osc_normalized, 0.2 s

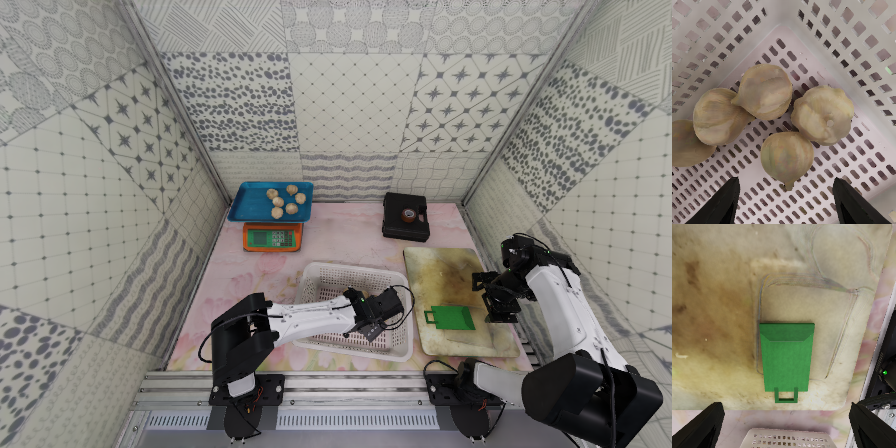R 189 -371 144, 0 0 -100, -100 1 0, 90. L 178 -39 63, 31 -17 -94, -76 -64 -13, 69. Camera -46 60 799, 63 0 -77, 0 -100 0

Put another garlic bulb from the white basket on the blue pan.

[0.000, 0.000, 0.000, 0.000, 0.000, 0.000, -0.94, 0.030, -0.007, -0.099, 0.009, 0.002, 0.010, -0.49]
